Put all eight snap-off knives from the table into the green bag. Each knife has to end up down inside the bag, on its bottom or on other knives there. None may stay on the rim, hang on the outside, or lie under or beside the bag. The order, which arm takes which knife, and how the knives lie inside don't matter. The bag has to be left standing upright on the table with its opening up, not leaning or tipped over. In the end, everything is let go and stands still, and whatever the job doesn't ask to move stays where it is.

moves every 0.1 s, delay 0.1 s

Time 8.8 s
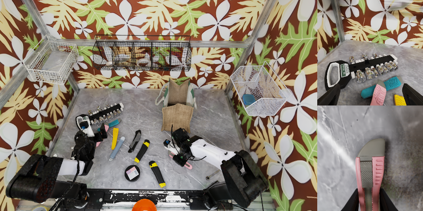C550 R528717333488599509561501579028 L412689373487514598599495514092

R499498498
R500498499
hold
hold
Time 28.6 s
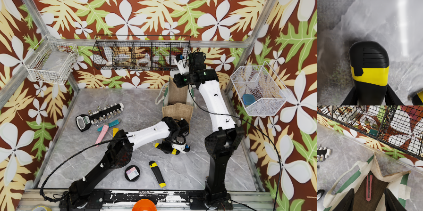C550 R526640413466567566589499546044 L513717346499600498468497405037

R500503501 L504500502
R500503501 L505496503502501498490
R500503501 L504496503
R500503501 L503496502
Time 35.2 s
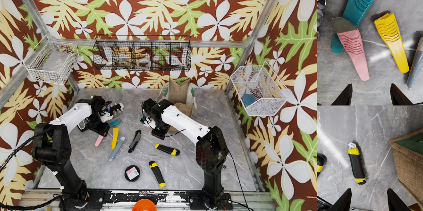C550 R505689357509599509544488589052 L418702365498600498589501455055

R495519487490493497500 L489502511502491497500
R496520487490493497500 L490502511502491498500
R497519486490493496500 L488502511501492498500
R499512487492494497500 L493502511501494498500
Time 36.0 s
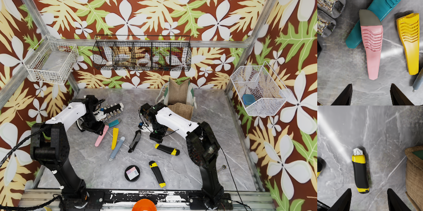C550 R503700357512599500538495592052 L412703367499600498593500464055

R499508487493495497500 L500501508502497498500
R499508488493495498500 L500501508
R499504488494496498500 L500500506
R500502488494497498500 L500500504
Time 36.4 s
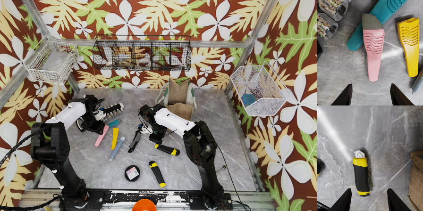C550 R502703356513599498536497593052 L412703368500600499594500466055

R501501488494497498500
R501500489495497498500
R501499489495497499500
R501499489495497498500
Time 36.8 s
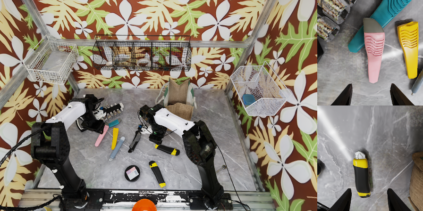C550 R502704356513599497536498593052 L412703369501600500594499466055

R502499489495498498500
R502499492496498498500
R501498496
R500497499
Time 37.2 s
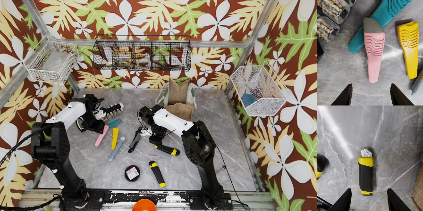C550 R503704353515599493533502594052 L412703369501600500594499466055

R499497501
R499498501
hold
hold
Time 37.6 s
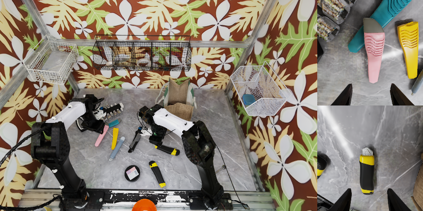C550 R503703353515599492533502594052 L412703369501600500594499466055

hold
R497512500498499493500
R495524498496497485500
R495535498495497482505
R501538495495497481505
R507528497498500486500 L504513504
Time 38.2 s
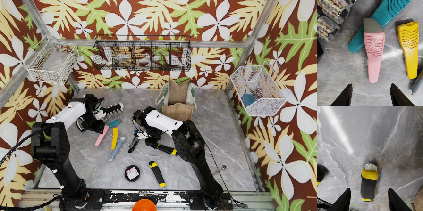C550 R499712352525596488529504596055 L412703369501600500594499466055

R508518501501501492500 L508525509499499500500
R507510503502502496500 L510535510
R506509503503502498500 L510538509
R506509502502501498500 L509531505
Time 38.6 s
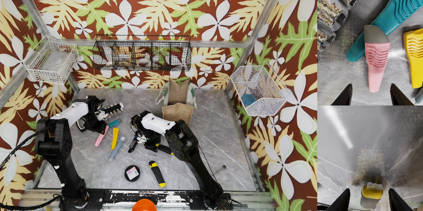C550 R499718352532594486528504596056 L413710371501600498595499468055

R507508500501501497500 L507525502
R507505501501501497500 L504519500
R507504500501501497500 L504516498
R507504500501501497500 L504512496
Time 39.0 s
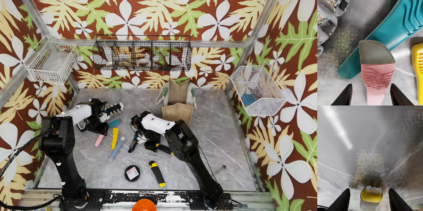C550 R499719352531594487528504596056 L414717373501600500595499468055

R507505500501501497500 L504508495
R506504500 L504506495
R505502501 L504506494
R503502500500501499460 L503506494
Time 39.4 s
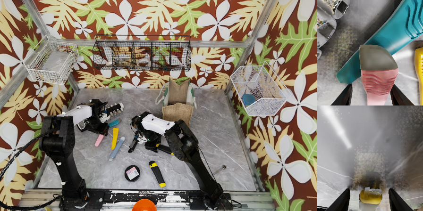C550 R500719352533594488529502596056 L414718373501600501595499468055

R503502500500501500460 L503506494
R501502499500501500462 L503505494499500501460
R500502499500500500470 L502503497500500501460
R500501499500500500470 L501501498500500501464
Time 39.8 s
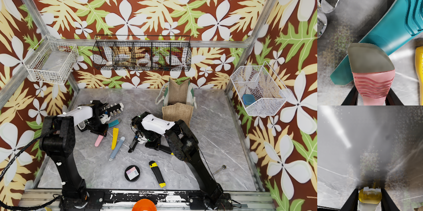C550 R500719352534593488529502596031 L415719372500600500595500468033

R501500500500501500470 L501500499500499500472
R501486500 L501500499500499500472
R500473499499501500490 L501499499500500500472
R502451501504499502490 L500484499
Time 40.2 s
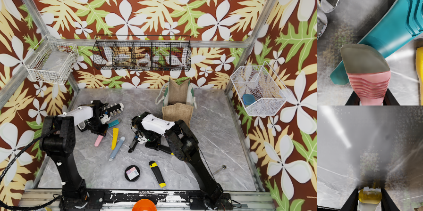C550 R500719352534593488529502596031 L415719372500600500595500468029

R503430503509497504490 L500469499
R507415506516496506490 L507446498500503499490
R506426506515497506490 L507448501502503499490
R508426508518496506490 L512434501504506499490
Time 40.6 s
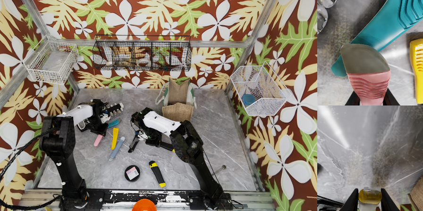C550 R501706353532595495529496596031 L415714372500600498595500468029

R510431510519496504490 L522441492502511500490
R512426513523496504490 L532444487500516500490
R512424514524497504490 L535456485500518500490
R511426514524497505490 L531466486500517500490
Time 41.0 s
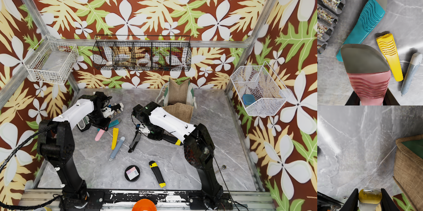C550 R504689356528595512527480594031 L424700371500600501590500457029

R509433514522497504490 L523474488500515501490
R508436514522498504490 L522477491501514500490
R508436515522498504490 L524478493503515500490
R508434515522498504490 L525478494504515500490
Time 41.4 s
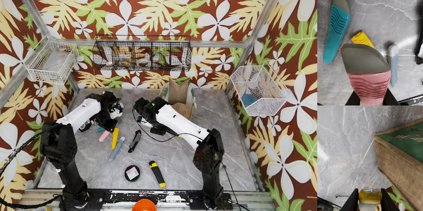C550 R507675360526592529527464589031 L433696367499600498583499444029

R509431516523499504490 L525479495504515500490
R510430516524499505490 L524479496505514500490
R511430516524500505490 L524479497505514500490
R511430518523500505490 L524481497505514500490
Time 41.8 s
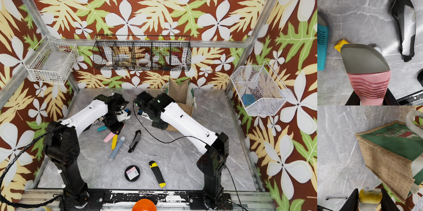C550 R509663364525587542528452583031 L442696364499600498575499433029

R511429523523501506490 L524482497505514500490
R512430523522502506490 L524484497504514500490
R512446517517502504490 L515485500504510500490
R513451520516502504490 L517487501504511500490
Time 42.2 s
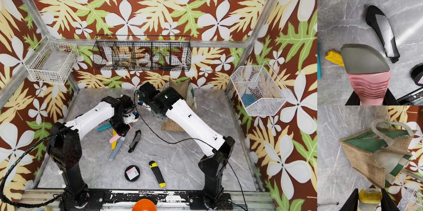C550 R510646370521579558531439573031 L452694360500600499563500423029

R512455525514502504490 L519490499503512500490
R511452529515503505490 L523491499503514501490
R509455536515503508490 L531493497503517501490
R508463537514502509490 L535496496502519501490
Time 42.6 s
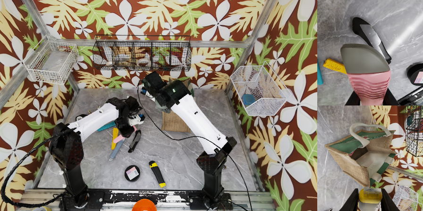C550 R513636377519574565536433565031 L459693358500600501554501416029

R507470540513502511490 L538497495502520501490
R503472544513502515490 L539497495502520501490
R499475545513502520490 L539497496503521501490
R497478546513503524490 L539498496502521501490
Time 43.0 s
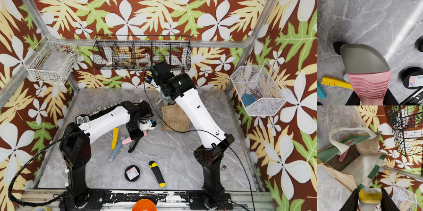C550 R517633388518571568544432559031 L472695354501600501536501407029

R497483540511503525490 L538499496502521501490
R495484536510504526490 L538500496501521501490
R492481524510503521490 L538501496501521501490
R490478515510501515490 L538502496501521501490
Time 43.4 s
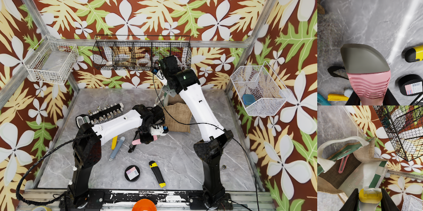C550 R520636399510572569558440555031 L486698351501600501515501401029

R490475509510500511490 L537504496500521501490
R493474507510499508490 L537505495500522502490
R494475507509500507490 L536508496499522502490
R495475507509500507490 L535510495499522502490
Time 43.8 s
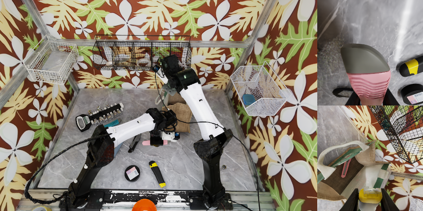C550 R519636401506572569562443553031 L500701349501600501495501400029

R496477506509500506490 L531513494498521501490
R498484504506500504490 L525514494498518501490
R499491501503499502490 L518510495498515501490
R501494498 L512510497498511500490
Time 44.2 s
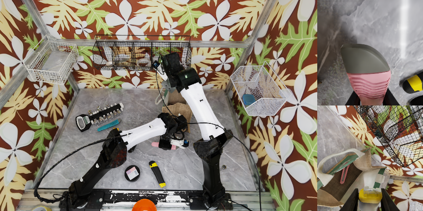C550 R517631403503567574565442550031 L511708347500600500476500403029

R501494498 L508509499498508500490
R502495497 L506509500499506499490
R502495497 L508509500499505499490
R502495497 L508508500499505498490
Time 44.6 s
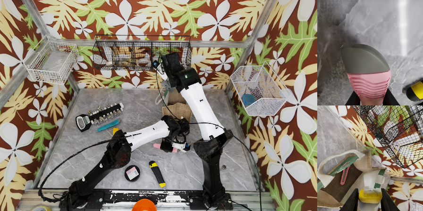C550 R517631403502567574565443550031 L512712346498600499470499405029

R502496497 L506508500499504499490
R502496497 L504507501499503499490
R502497498 L502508501
L501509500
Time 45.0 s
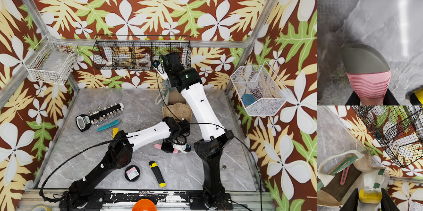C550 R517630402502566575565443549031 L514715346499600499468499405029

R500503500 L501508500
R500504501 L502503500
R500504501 L502501501
R500504501
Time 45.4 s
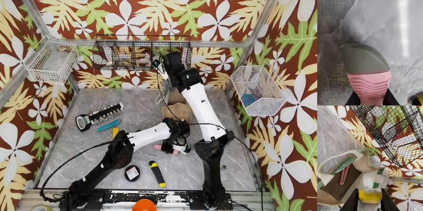C550 R518629402502566575565442549031 L514717346499600499468499405029

R500504501
R500504501
R500504501
R500503501
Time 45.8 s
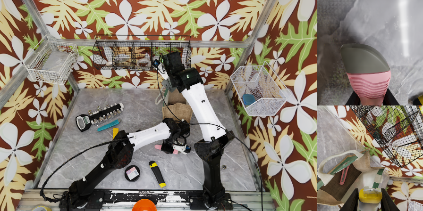C550 R518629402502566575565442549031 L514717346499600499467498406029

R500503501
R500502501 L501498501
L501497501
R500502501 L502497501
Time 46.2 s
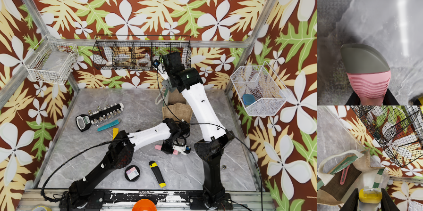C550 R518629402502566575565442549031 L514718345499600498466498406029

R500502501 L501497501
L501498501
hold
hold
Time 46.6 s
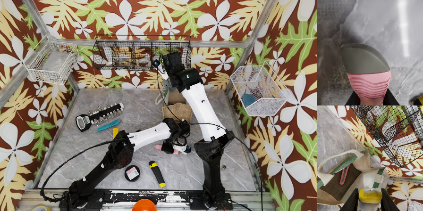C550 R518629402502566575565442549031 L514717346500600498466498406029

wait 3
R502511508497503505505 L499499500500500500520
R504520515495506511500 L499498500500500500520
R507529520491509517500 L499497500500500500518
R507534521489510521500 L500495499
R504535517488510522500 L499480499500499500500
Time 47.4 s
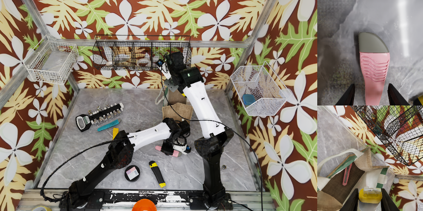C550 R521635406500571571573451548031 L514717346500600498466498406048

R502534513488510523500 L497466500501498499500
R497524506491507518500 L496469500
R497528505491506517500 L482471497499491501500
R497534507490505516500 L471469496499485502500
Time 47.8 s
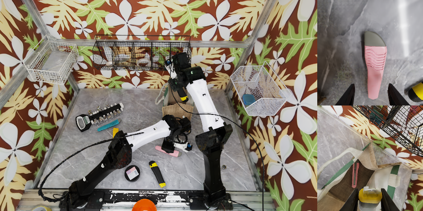C550 R525645411494577564585470544031 L515711346501600499466499406048

R497530507491504514500 L472469497499485501500
R498527510494504514500 L468467501501481499500
R495530512496503514500 L465472502501478498500
R493539513496500513500 L459480500501475499500
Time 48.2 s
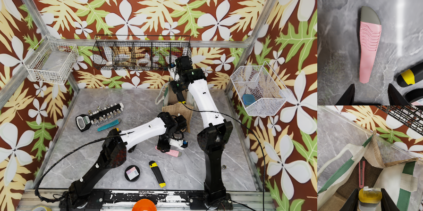C550 R526655412488582556590484542031 L506705345497600496480496402048

R493537513498499513500 L461482502502473497500
R491529516504497513500 L463485503504472496500
R489527517507495512500 L464487503504472496500
R489511513508496510500 L477488504505480495500
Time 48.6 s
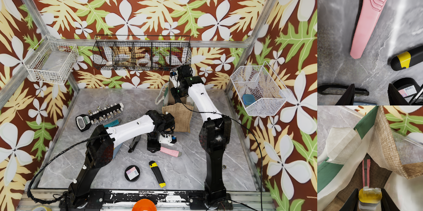C550 R527674415481585549591496542031 L491703344494600494505494400048

R489500513511495509500 L477490504505480495500
R489497514513494508500 L473492503505479496500
R491503510512494507500 L464493501504475497500
R493502507511494506500 L461492503505474497500
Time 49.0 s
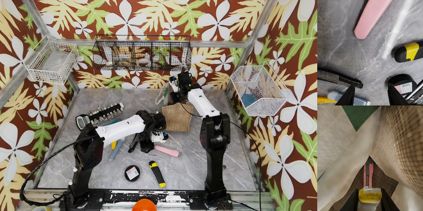C550 R525684418475583550589500545031 L481702343495600494525495403048

R494489506510495505514 L461492503505473497500
R495480505510496504511 L461494502505474497500
R496480503507497503507 L461496502505474497500
R496483499505498502500 L460497502505474497500
